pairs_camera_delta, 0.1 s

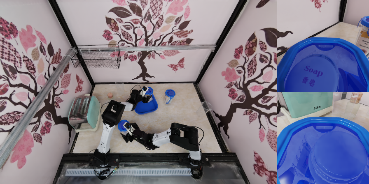R -93 283 844, -73 -18 66, 60 -63 50, 91. L 91 19 1031, 74 -33 59, 65 58 -49, 68. Camera 910, -2 -63 -77

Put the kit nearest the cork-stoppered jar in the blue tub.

R: position x=-3 y=-3 z=-1 rotation rx=+0.6 ry=-0.5 rz=-0.6 grip=+1 | L: position x=-1 y=+9 z=+5 rotation rx=-0.7 ry=-0.4 rz=-0.3 grip=-41
